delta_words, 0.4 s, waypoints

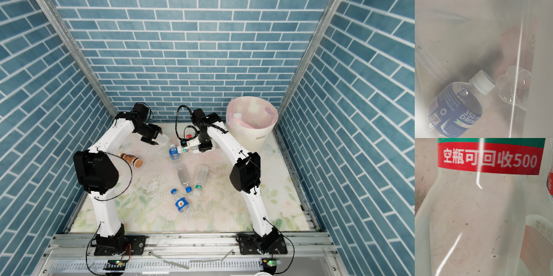R -26 657 487, -16 97 20, -28 -24 93, 58. L -266 654 533, 31 91 29, 33 -39 86, 56. Camera 797, 1 77 64, 100 -1 0

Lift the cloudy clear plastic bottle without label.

R right 8 up 163 near 37 tipaway 20 ccw 9 tipleft 11 close 19 L right 82 up 62 near 58 tipaway 16 cw 17 tipright 18 close 22
